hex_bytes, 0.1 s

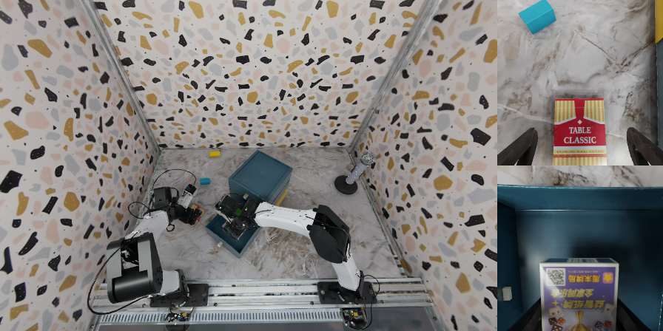R -49 832 355, -25 95 20, 60 -1 80, 59. L -241 824 436, 31 78 55, 88 -1 -48, 87. Camera 885, 1 77 64, 100 -1 0

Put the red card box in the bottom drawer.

7C48088547FB7E17FC7C87AC80D84D7F47EF7F5140
